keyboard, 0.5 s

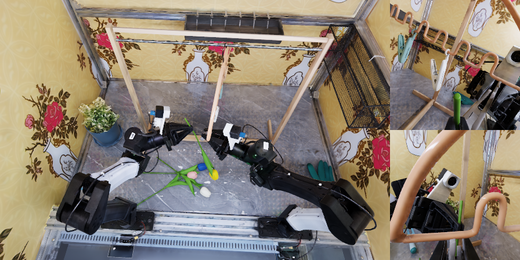R 43 669 406, -89 -20 41, 43 -7 90, 17. L -17 686 436, 95 -17 24, 15 -41 -90, 4. Camera 981, 1 85 53, 100 -1 0

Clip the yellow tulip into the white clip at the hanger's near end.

R> x17 L> r1 x4
